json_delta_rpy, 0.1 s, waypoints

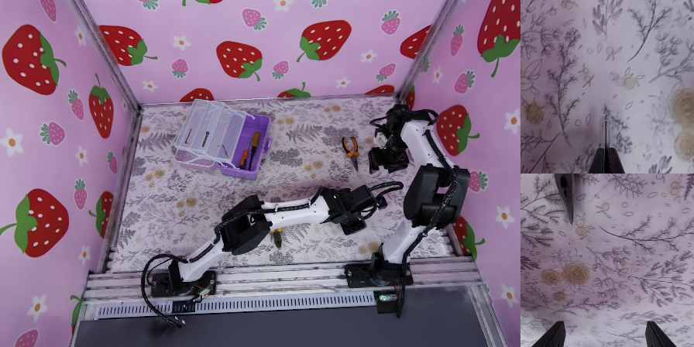R 311 -353 116, -2 0 -100, 0 -100 0, 60. L 162 -257 52, 11 -52 -85, -98 -20 0, 3. Camera -166 48 971, 50 0 -87, -4 -100 -3

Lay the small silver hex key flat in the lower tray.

{"right": {"position": {"x": -0.7, "y": -0.3, "z": -0.3}, "rotation": {"roll": -0.1, "pitch": 0.2, "yaw": 0.2}, "grip": 0.65}, "left": {"position": {"x": -1.5, "y": 1.7, "z": 49.0}, "rotation": {"roll": -2.1, "pitch": -0.1, "yaw": -0.4}, "grip": 0.00}}
